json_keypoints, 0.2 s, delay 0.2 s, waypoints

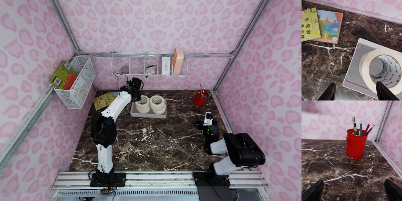R 360 -326 112, 98 -14 -16, -13 -99 7, 92. L 484 186 181, 55 15 -82, 30 -96 2, 63. Camera -115 58 880, 64 -1 -77, -1 -100 0
{"right": {"points": [242.8, -309.9, 132.0, 367.2, -270.9, 108.5, 353.0, -381.9, 116.5]}, "left": {"points": [418.2, 167.9, 279.5, 495.8, 146.7, 181.4, 471.4, 225.7, 179.8]}}

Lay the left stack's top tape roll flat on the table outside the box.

{"left": {"points": [436.8, 146.0, 264.3, 509.1, 130.8, 161.3, 481.1, 207.6, 162.8]}}
